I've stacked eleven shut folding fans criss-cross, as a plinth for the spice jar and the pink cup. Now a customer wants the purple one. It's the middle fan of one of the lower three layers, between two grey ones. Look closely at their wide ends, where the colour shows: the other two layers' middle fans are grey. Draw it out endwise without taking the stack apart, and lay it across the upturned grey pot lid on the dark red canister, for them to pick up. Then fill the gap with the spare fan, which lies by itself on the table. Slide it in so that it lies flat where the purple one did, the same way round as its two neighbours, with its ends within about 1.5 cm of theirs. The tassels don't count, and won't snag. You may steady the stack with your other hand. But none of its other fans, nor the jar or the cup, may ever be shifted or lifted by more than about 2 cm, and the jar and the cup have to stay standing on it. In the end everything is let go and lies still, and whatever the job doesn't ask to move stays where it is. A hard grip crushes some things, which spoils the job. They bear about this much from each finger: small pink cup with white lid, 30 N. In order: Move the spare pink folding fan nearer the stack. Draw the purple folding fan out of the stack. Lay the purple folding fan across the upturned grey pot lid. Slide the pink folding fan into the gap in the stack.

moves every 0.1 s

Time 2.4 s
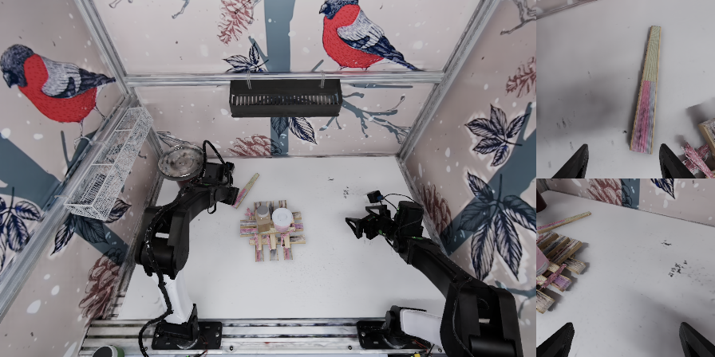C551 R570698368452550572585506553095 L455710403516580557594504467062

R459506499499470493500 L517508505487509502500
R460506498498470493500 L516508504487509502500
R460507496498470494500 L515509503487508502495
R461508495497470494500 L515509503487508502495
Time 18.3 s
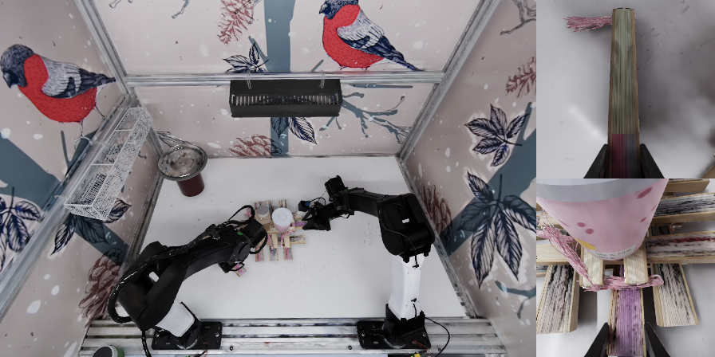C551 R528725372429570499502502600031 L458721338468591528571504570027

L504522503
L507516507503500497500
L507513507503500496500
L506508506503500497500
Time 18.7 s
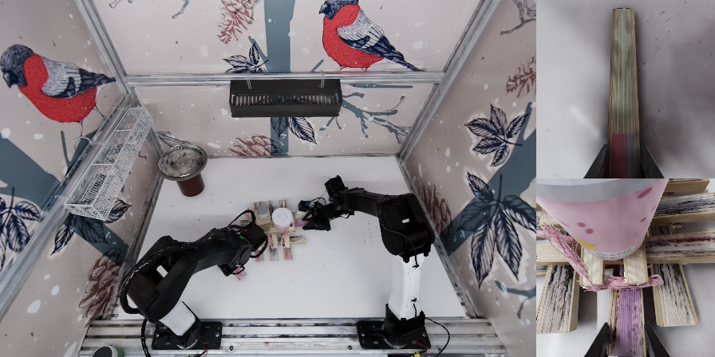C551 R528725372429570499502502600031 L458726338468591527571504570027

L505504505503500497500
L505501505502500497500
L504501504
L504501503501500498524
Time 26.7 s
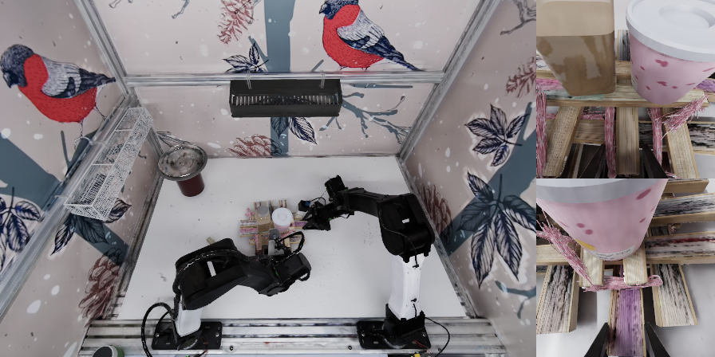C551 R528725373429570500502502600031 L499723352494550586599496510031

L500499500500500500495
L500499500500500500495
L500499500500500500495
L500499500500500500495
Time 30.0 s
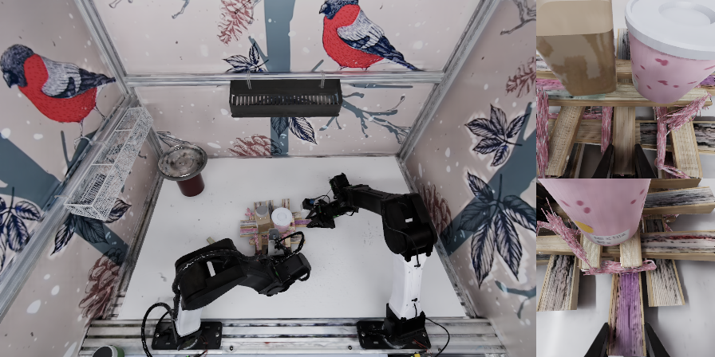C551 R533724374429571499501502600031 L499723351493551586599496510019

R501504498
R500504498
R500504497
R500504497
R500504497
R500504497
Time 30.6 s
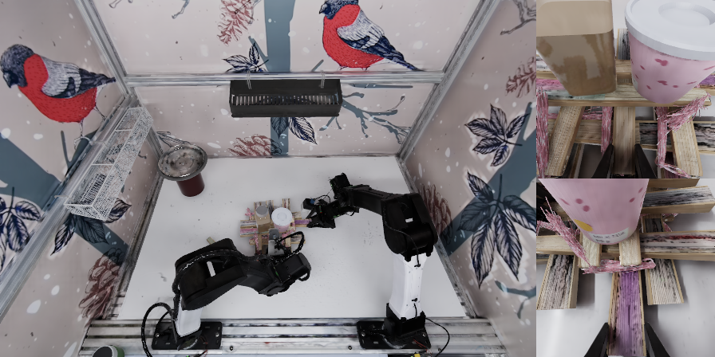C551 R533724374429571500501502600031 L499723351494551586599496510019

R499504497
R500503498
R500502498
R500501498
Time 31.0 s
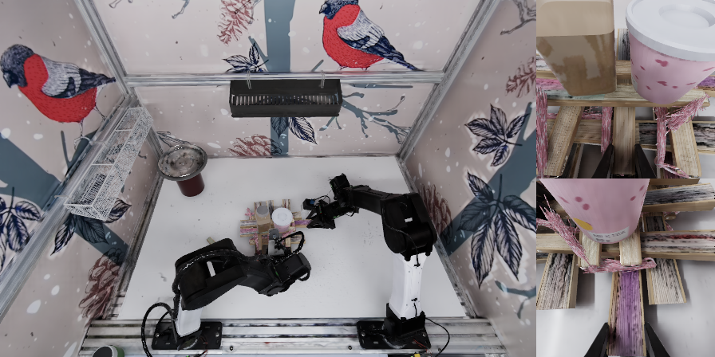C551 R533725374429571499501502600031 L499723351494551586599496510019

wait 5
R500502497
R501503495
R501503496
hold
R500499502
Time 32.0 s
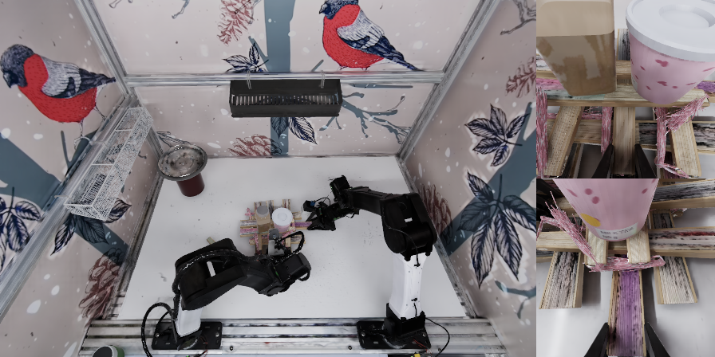C551 R533726372429570498500504600031 L499723351494551586599496510019

R500499502
R500499502
R501499502
R501499502
R501499502
R500499502
R500499502
R500499502
R501499502
R501499502
R500499502
R500499502
R500499502
R501499502
R501499502
hold
R502499502
R504499503
R506499504501501499500
R508499505
R509499506501502500500
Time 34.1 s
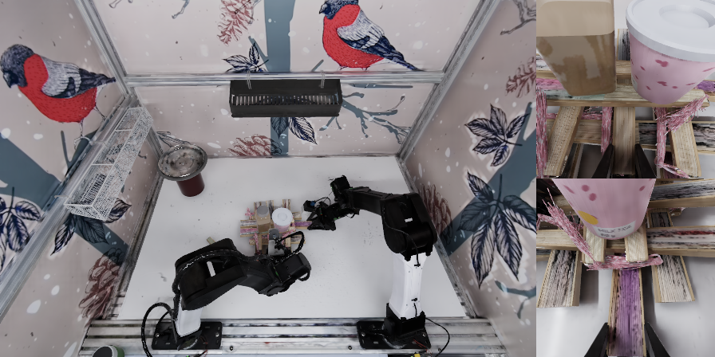C551 R533726372429570498501503600031 L499723351494551586599496510019

R510499506
R511499499499500499500
R510499491496498499500
R511498488496497499500
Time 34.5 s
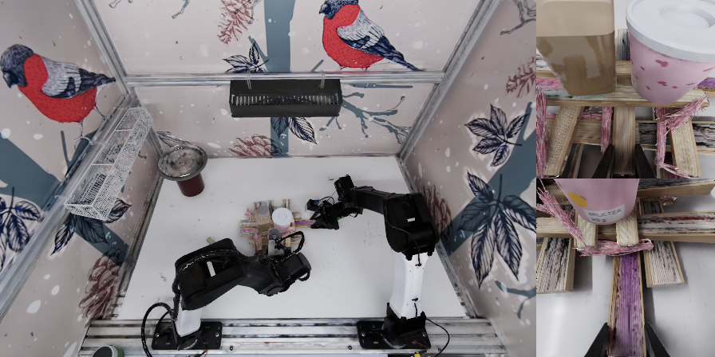C551 R537726374430571500503502600031 L499723351494551586599496510019

R514498488496496499500
R517496490497496500500
R518495491497496500500
R518494492498497500500
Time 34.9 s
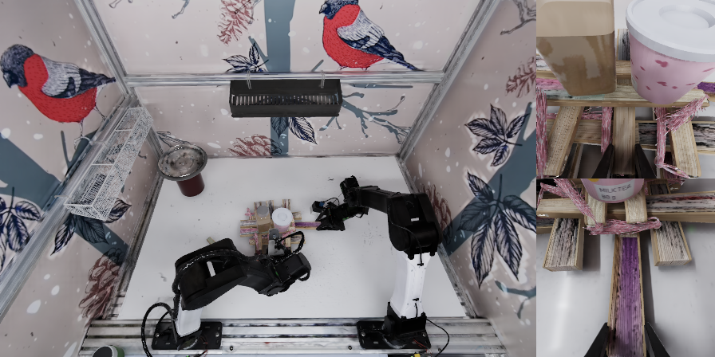C551 R543727372431572498501504600031 L499723351494551586599496510019

R517493493498497501500
R516493493498497501500
R514492494499497501500
R509492495499497502500
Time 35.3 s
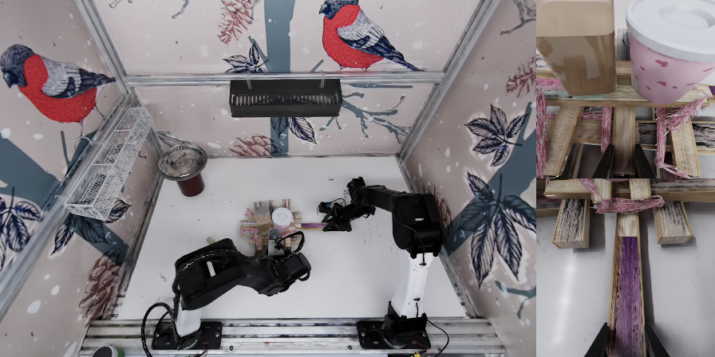C551 R549727371432573497500504600031 L499723351494551586599496510019

R507491496499497502500
R506491497499498502500
R507491498
R506492498
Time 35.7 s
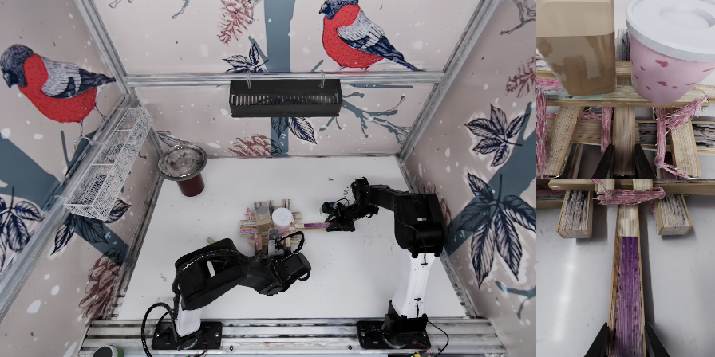C551 R551727371432573497500504600031 L499723351494551586599496510019

R503492501500499503500
R499492503501499503500
R498493502
R497493502
R497493502
R497493502
R497493501
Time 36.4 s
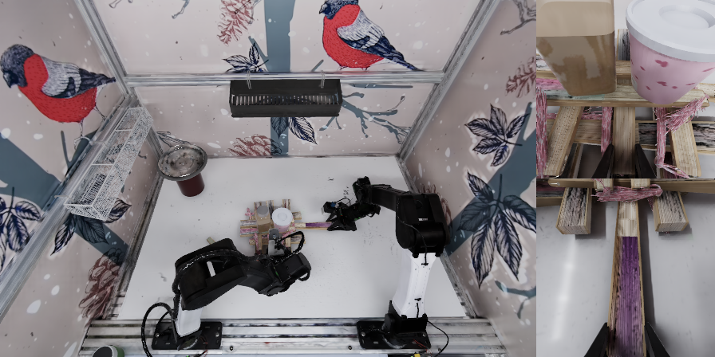C551 R552727372432573498500503600031 L499723351494551586599496510019

R497493501
R497494500
R497495498
R497497497
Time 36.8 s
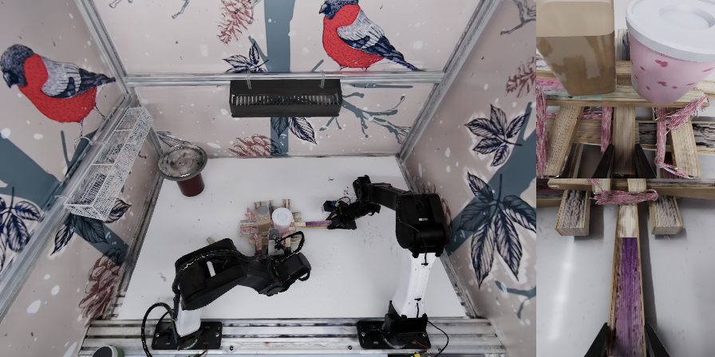C551 R552726372432573498499502600031 L499723351494551586599496510019

R497498497
R498498498
R498499499
hold
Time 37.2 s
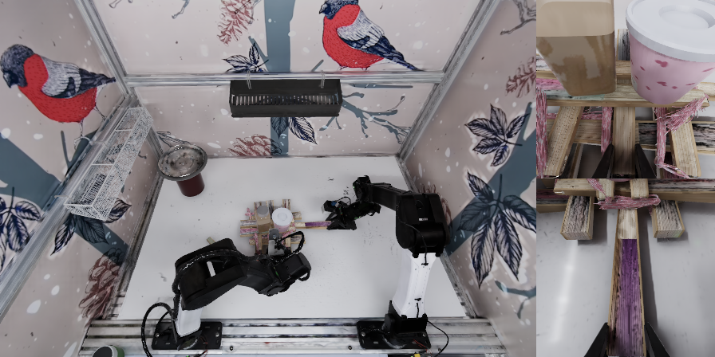C551 R552725372431572497499503600031 L499723351494551586599496510019

hold
hold
hold
hold
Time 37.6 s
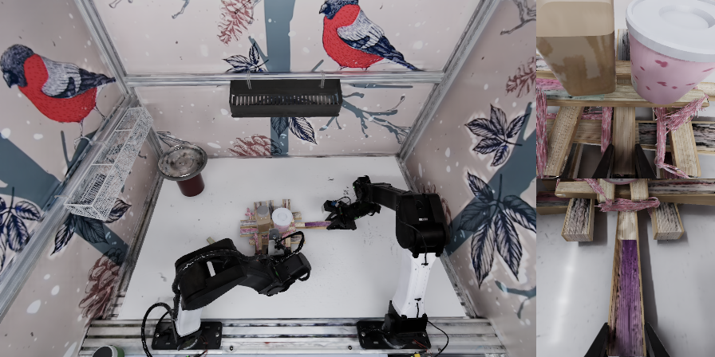C551 R552725372430571497499503600031 L499723351494551586599496510019

R502501499500500499504 L500500500500500500517
R503502498500499498500 L500500500500500500517
R508503497500499497500 L500501500500500500510
R513504496500499496500 L500502499
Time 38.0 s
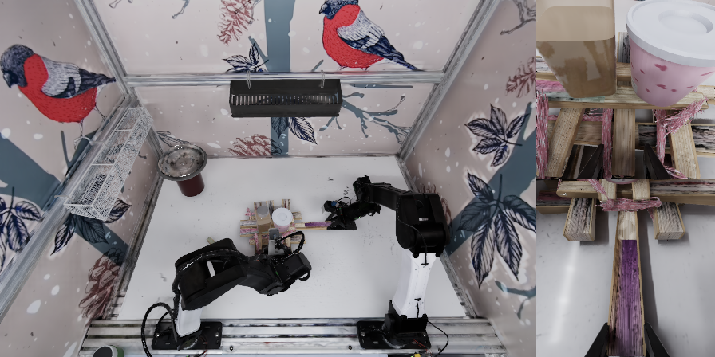C551 R552725371430571497498503600031 L499722352493550586599496510035

R520504496500500496500 L500491496
R524504496500500495500 L500480494
R526505496500500495500 L500470490498505501500
R526505495500500495500 L499465487498509501500
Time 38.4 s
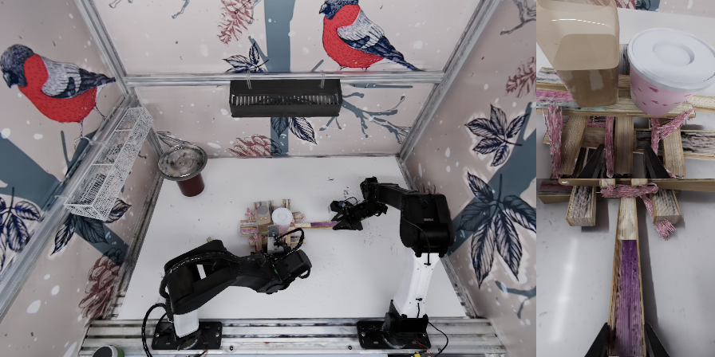C551 R558725371430571498500503600031 L499714352495549587599493510035

R528505495500500495500 L498469481496515504510
R529505494500501495500 L496477476494520508510
R531503495499500495500 L496483473493524510511
R532502497499500495500 L498484472492526511506
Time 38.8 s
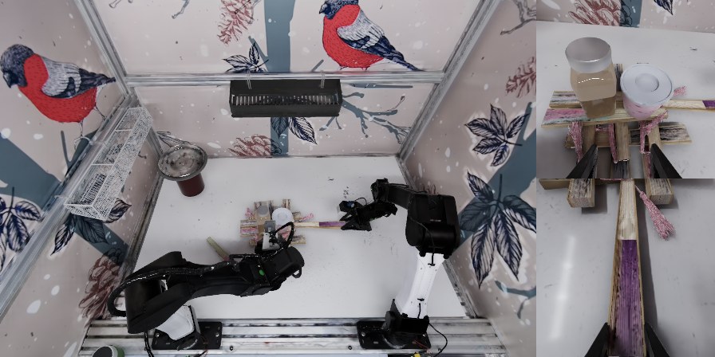C551 R567724372430572501503501600031 L498700347508548588600492495048

R528494496499499496500 L501483471492527511509
R524490492499499497500 L503482469492529511507
R517483485498498498500 L503493473492530511505
R511475482498498499500 L503504477492531512500
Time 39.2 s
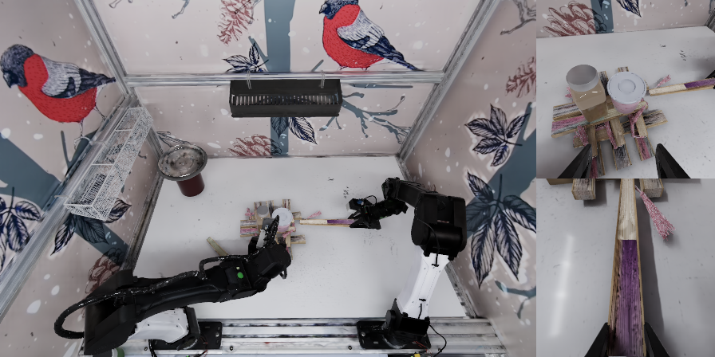C551 R573721371430571502504501600031 L497688341526549583596495473057

R505465479500498500500 L504512481492532512500
R500460477501498500500 L505514483493532511500
R493462471500496500500 L507510482494532508500
R487468464498495501500 L510508481494532507500
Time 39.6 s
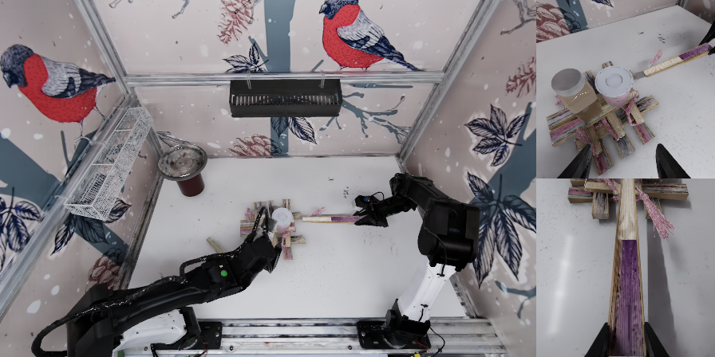C551 R574708367430571505502496600031 L496687339541554573587500451057

R482477456495494500500 L510507481494532506505
R478482453495493499500 L511507481494531506505
R482489464495494499500 L511507482495525504500
R479491467496494498500 L512504481495525502500
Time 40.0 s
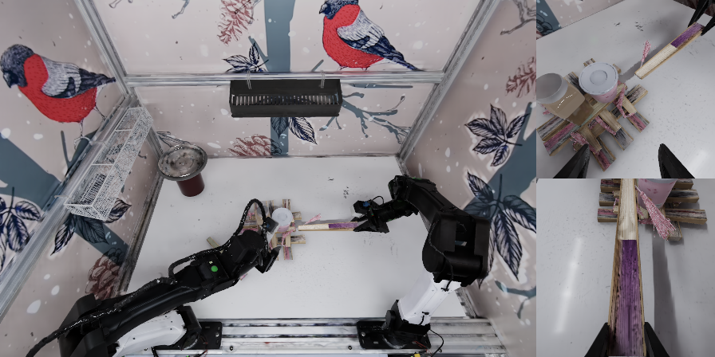C551 R568702357429571500497496600031 L496687338551559563576503435061

R476493468496495498500 L512499482496526501500
R469494465496493498500 L510494483496528501500
R466493468497492497500 L512490482497529500500
R466496474497492497500 L513488481497531500500
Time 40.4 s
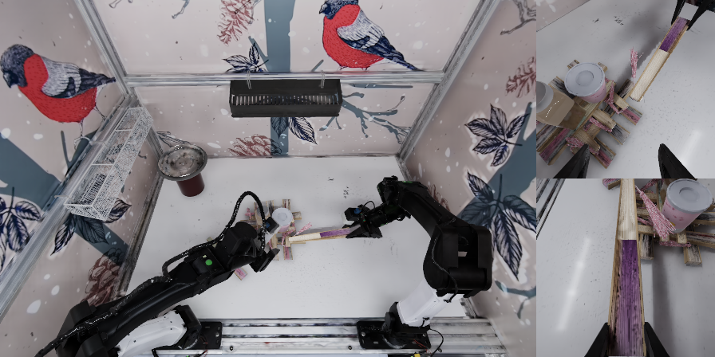C551 R557698348430571493486496599031 L496686336561562549561503421061

R466500477496492497500 L513490479496532500500
R478503485497495497500 L512494481496526499500
R481505489498496497500 L512497480496524499505
R482505492499497497500 L511500480495523499505
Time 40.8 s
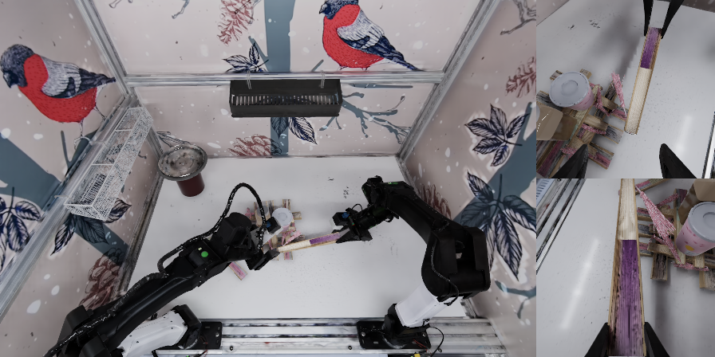C551 R549697344431571486478498598031 L496684334568564536545502411064

R480504491499496497500 L510497483496521499500
R485504493499497497500 L510496486496517498500
R489504496500499497500 L510497487497514498500
R491504498500499497500 L509499488497511498500
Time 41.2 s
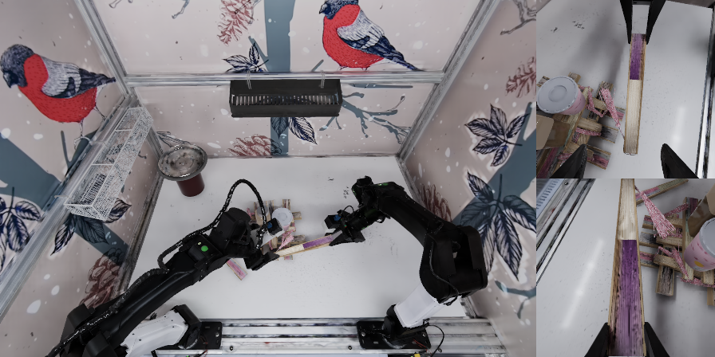C551 R543697342432571482474499596031 L497683333571565528535502407066

R491504498501499497500 L508499490497508497500
R492504498501499497500 L507498492497507497500
R492504499501499497500 L507498493497506497500
R492504499501499497500 L506498494498505497500
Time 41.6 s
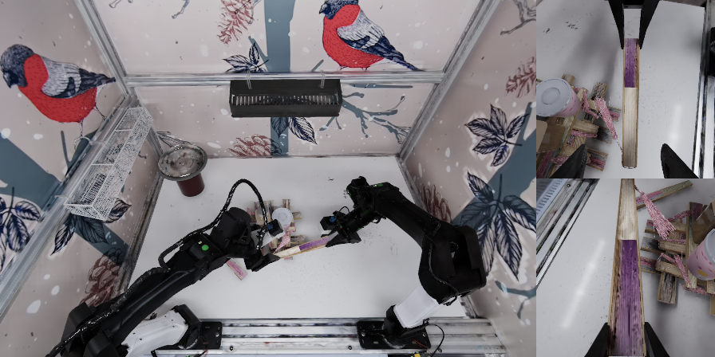C551 R540697341433571480472499596031 L498683332572565525532501405066

R493504500501499497500 L505498495498504498500
R496504501501500497500 L503498497499502498500
R499504502501500497500 L502499499
R500504503501501497500
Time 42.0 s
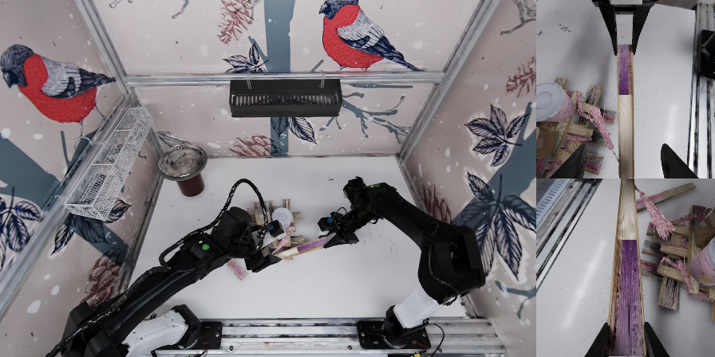C551 R539697340433571479470500595031 L499683330574564521529498404066

R500504503501501497500
R500504503501501497500
R501504503501500497500
R501503502501500497500
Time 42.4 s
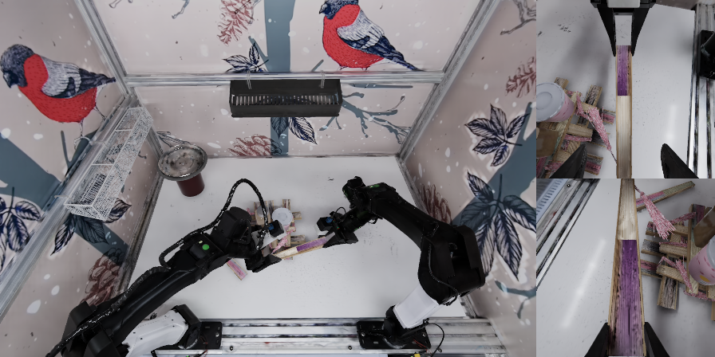C551 R538697341434572480471500596031 L499683330574564521529498404066

R502503502
R501503501
R501502500
hold
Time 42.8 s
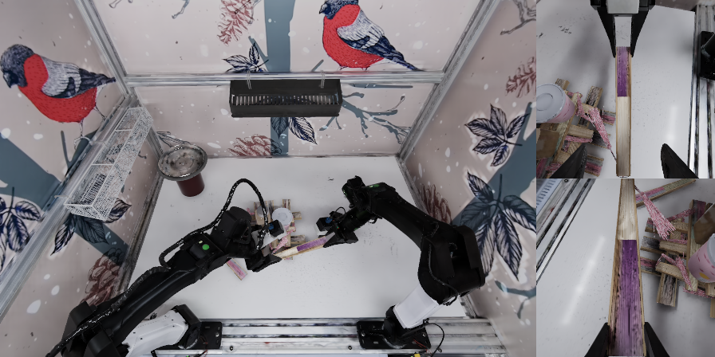C551 R539698341435574481471499596031 L499683330574563522529499404066

hold
hold
L506510502500500500495
L513518504500500499495
L517526506500499499491
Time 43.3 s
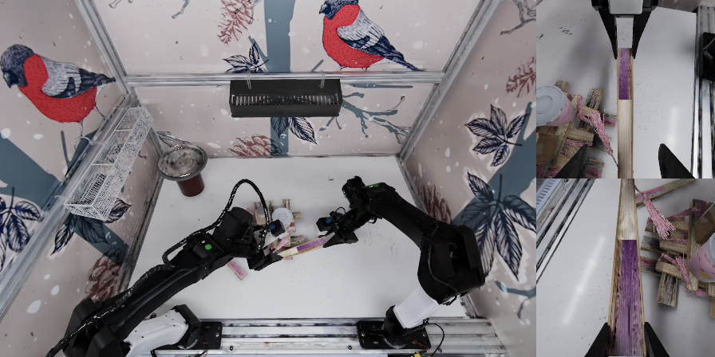C551 R539698341435574481471500596031 L501685331575563522529498404060

L517527506501499499494
L515519506502499498500
L512513507503499497500
L510511506503499497500
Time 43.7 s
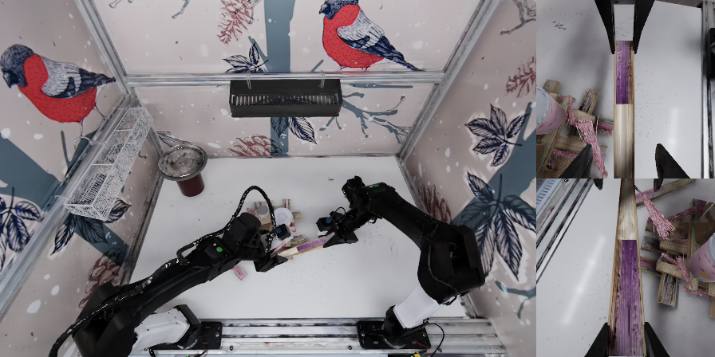C551 R539698341435574481471500596031 L505692333575562522529498404056

L507512504
L505509502
L504508501
L503509500
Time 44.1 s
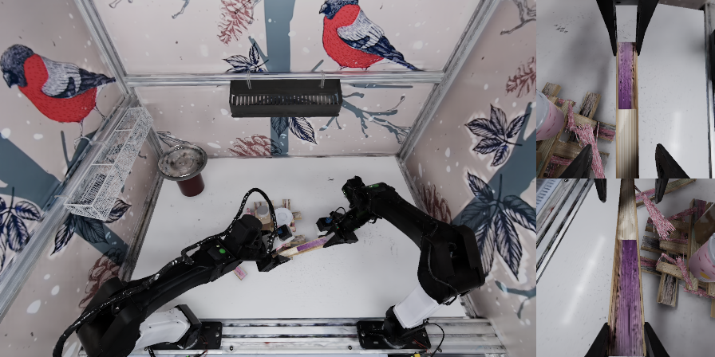C551 R539698341435574481471500596031 L506694334576560523530499405056

L502513499
L501515499
L501513499
L501509499
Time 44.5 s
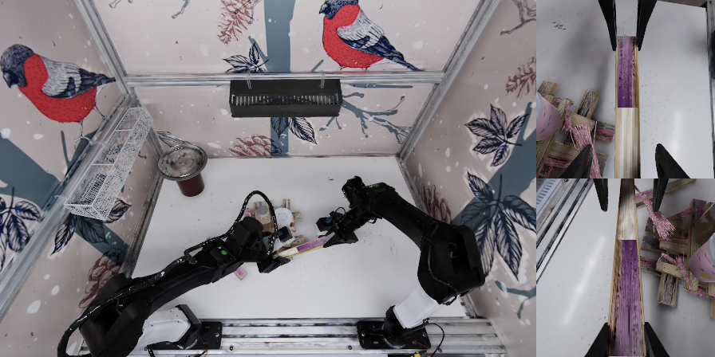C551 R539698341435574481471500596031 L507697334576560523530499405056

L501506499
L501505499
L500506498
L500506498499500502491
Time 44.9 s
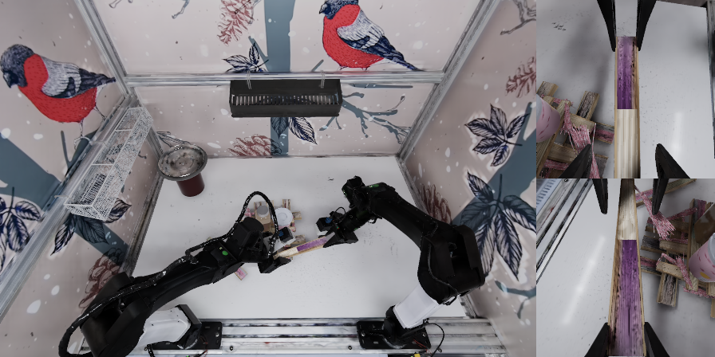C551 R539698341435574481471500596031 L507697334576560523530499405054

L499504499499500501491
L499502500500499501482
L499501500500500501482
L499501500500500500482
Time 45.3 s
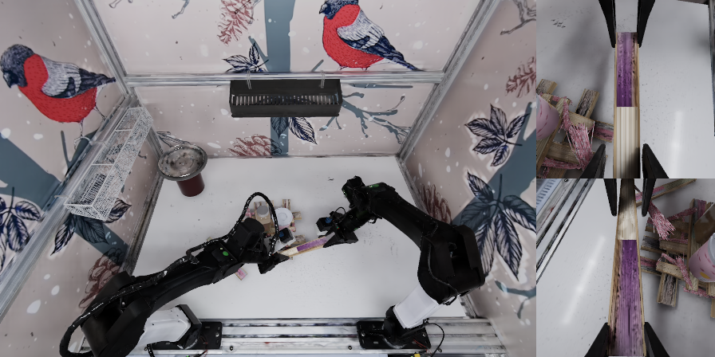C551 R539698341435574481471500596031 L507698334576561523530499405030

L500500499500500500482
L500500499500500500482
L499500500500500500485
L499500500500500500485
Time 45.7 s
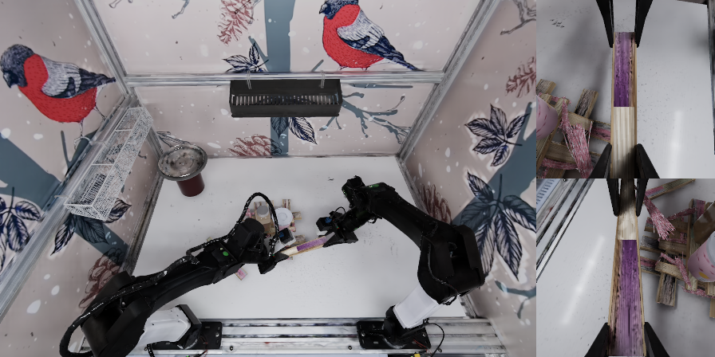C551 R539698342435574481471499596031 L507698333576561523530499405022

L499500500500500500491
L500500500500500500491
L500500500500500500491
hold
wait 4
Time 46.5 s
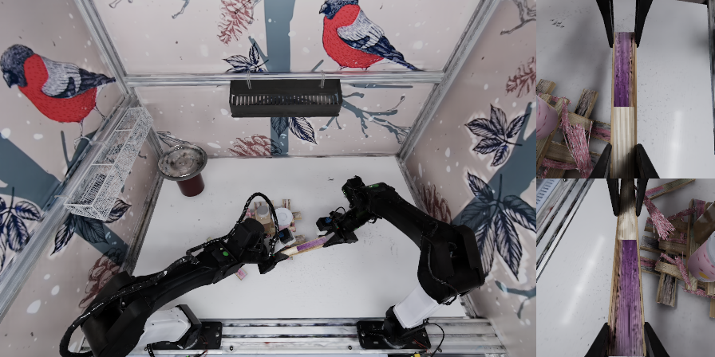C551 R539698342435574481471499596031 L507698333576561523530499405022

R500500499499500500529
R500500499499500500529
R500500500500500500518
R499500502
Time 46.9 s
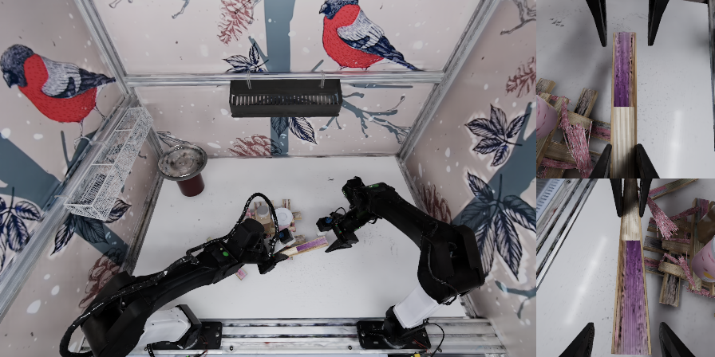C551 R539698341435574479471501596059 L507699333576561523530499405022

R499500503
R499500503
R499500503
R499500503
R512499507
R524498511
R534497511501502501500
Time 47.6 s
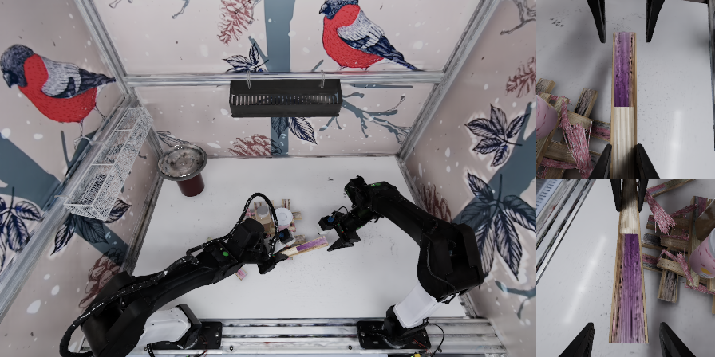C551 R542698343435573481472500596059 L507699333576561523530499405022

R540496509501503501500
R528497497500508501500 L495489499500499501490
R516497491499513502500 L490479497499497501490
R505498485499516502500 L485467497500496501490
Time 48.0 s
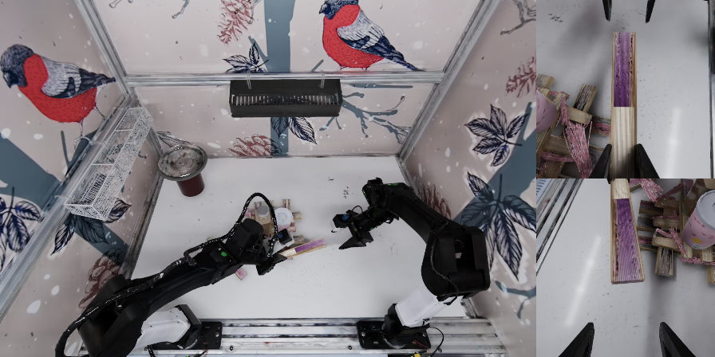C551 R551699342433573486481501598059 L505697332574563523531498405022

R498495488501518502500 L483458498500496501490
R495495494502518502500 L477459503500490501490
R493497497502518502500 L471465505499485501490
R489498498501516502500 L466470508499481501490
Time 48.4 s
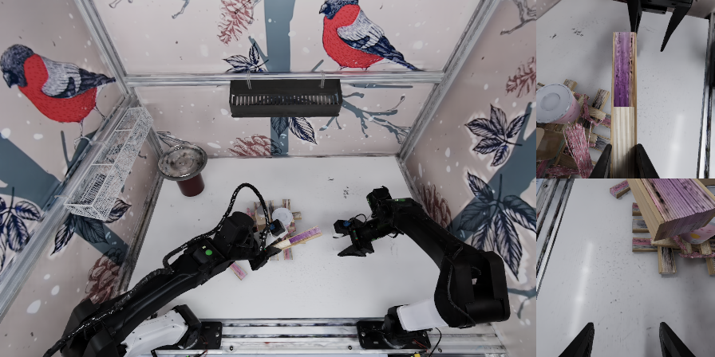C551 R550699338431572496495501600059 L501684333574561529537500407022

R487498499501515502500 L463471512499478500490
R490497503502512502500 L471477512499481500490
R490498503502511501500 L471477514500480499490
R488498502502510501500 L469476515500479498490
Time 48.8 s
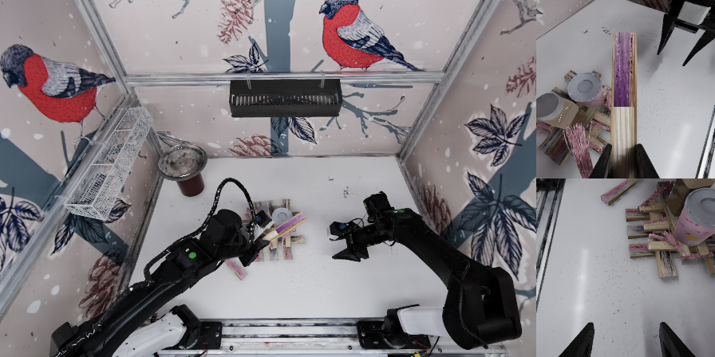C551 R545699336429571503505501600059 L491677336566560544555499417022

R490499501502509500500 L472478514501482498490
R490499503502509500500 L470475517502481497490
R490500504503510499500 L467477520502481498490
R491501504503509498500 L470480519502482498490
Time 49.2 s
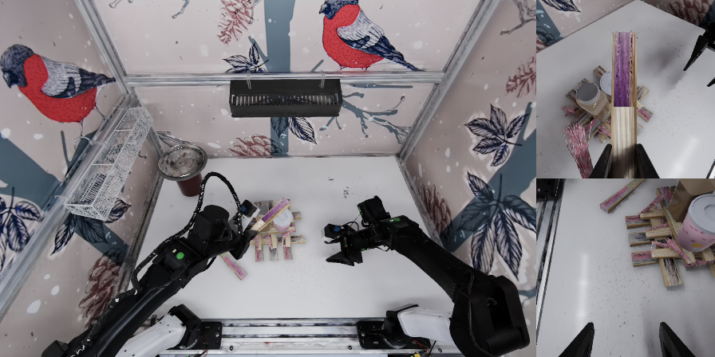C551 R540699333428570505510503599059 L481671341558559556570499429022

R490500504503509498500 L468480521502482499490
R490499507504510498500 L466481522501483499490
R489500506504510498500 L464480524501482499490
R490500506504510499500 L464483525501483499490
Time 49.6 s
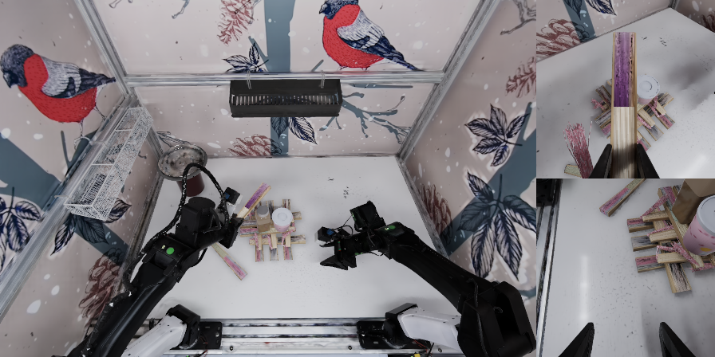C551 R536700331430571507514504599059 L471667348547558567583499444022

R489499507504511499500 L466487525501484500490
R489499508505511499500 L463489527501483500490
R492497510505510499500 L475490519501489500490
R492497510505510500500 L475488520502489500490
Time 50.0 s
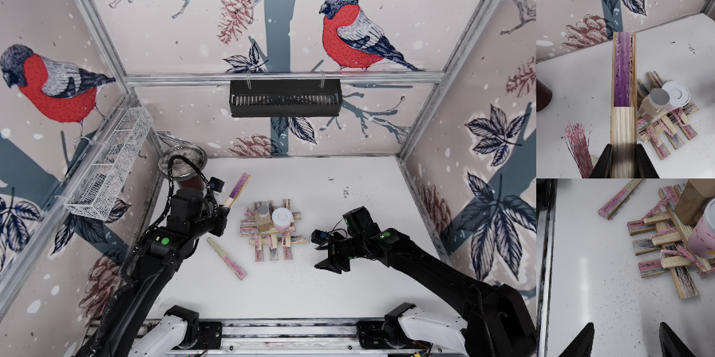C551 R532701330431571510519504598059 L461666355535559573590499457022

R490497510505510500500 L473487522502487500490
R487497507506510500500 L466486528502484500490
R485497507506512500500 L463485531503482500490
R483496509506513501500 L463485532503482500490
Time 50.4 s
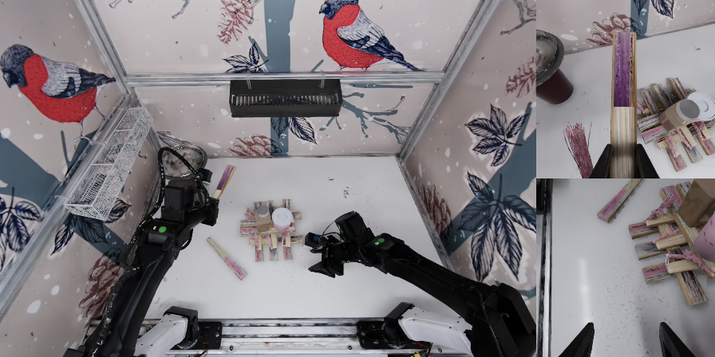C551 R527702327432573512523504597059 L451665363523561576596498472022

R484495511506513501500 L466484530504483500490
R482495512506514502500 L466483532505483500490
R480496511506515502500 L465483534505483500490
R481497511506515502500 L468483532505485500490
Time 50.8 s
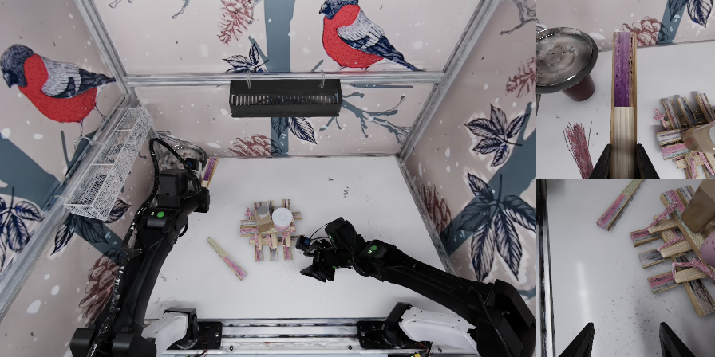C551 R521703325434573517528503596059 L441664372510562578599499488022

R481498512506515502500 L468484534505487500490
R480498514506516502500 L468485535504489500490
R478498513506516502500 L466486538504489501490
R484495514506514503500 L476487529504492501490
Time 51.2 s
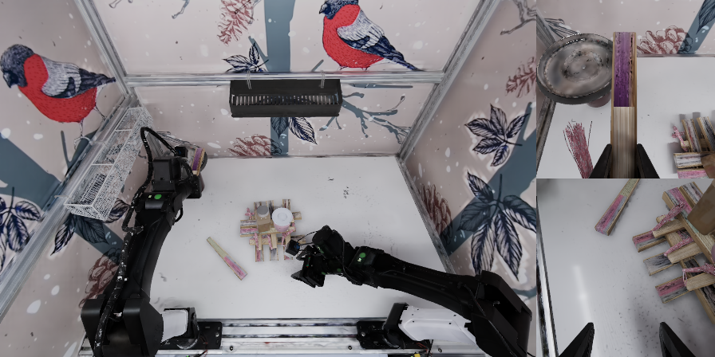C551 R515705323437575521535503594059 L432664382501562578600499500022

R481493516506515504500 L478488529504493501490
R475492516507516505500 L477488532504492501490
R470493513507516505500 L472488537504491501490
R463490514507517506500 L470493539503489501490
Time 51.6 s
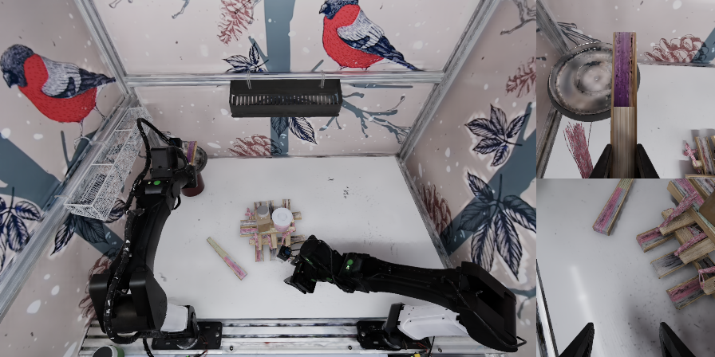C551 R509710321442577525542502591059 L426664391496563578600499507022

R458486517508519507500 L469495539502489501490
R458484518508519508500 L472494536503490501490
R457487517508520508500 L473498533502492501490
R456489517508521509500 L474501531502495501490
